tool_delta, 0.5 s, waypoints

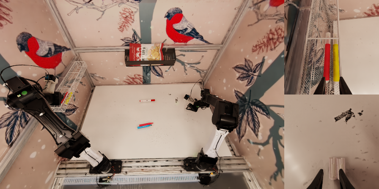R 391 852 553, -40 86 30, 58 -1 81, 28. L -465 496 394, -11 74 67, 99 12 3, 21. Camera 881, -1 77 64, 100 1 0

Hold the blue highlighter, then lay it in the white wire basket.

R492494514503498501501 L502607477486518527509
